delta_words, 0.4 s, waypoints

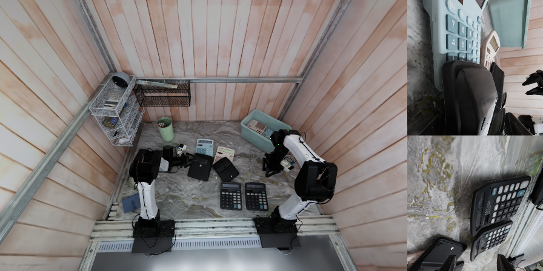R 341 757 360, -25 92 -30, 0 -30 -95, 38. L -56 851 492, 92 28 27, 32 -94 -12, 59. Camera 893, 0 78 63, 100 0 0

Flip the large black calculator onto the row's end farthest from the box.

R open 1 L right 1 up 1 away 2 tipaway 1 close 1
